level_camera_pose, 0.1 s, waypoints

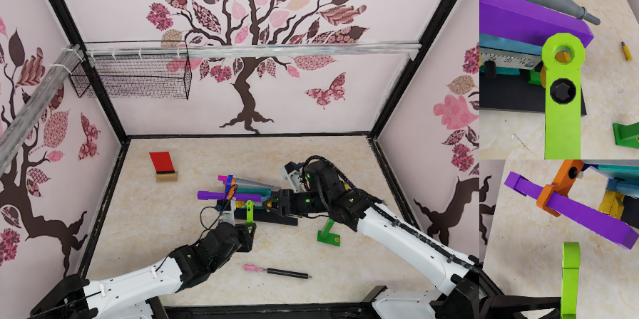R 88 672 385, -77 58 25, 64 72 29, 44. L 22 741 352, 54 47 70, 79 -57 -23, 27. Camera 894, 0 77 64, 100 0 0
R522668346423558525564572529044 L506685338554547570579443477027

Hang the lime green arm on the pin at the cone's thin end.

R522668347423558526564571529044 L507681339555542572577442475000
